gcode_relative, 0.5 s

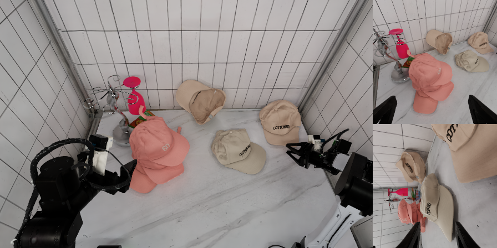R 430 -397 86, 64 69 -34, -13 -33 -93, 45. L 215 246 384, 86 -35 -38, -38 -93 0, 91. Camera -96 61 903, 64 0 -77, -1 -100 0

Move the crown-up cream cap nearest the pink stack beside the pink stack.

T1 G91 G1 X-10.2 Y41.6 Z-32.1 A0.8 B-1.9 C21.8 S45.6
T2 G91 G1 X0.0 Y0.0 Z0.0 A0.0 B0.0 C0.0 S91.1
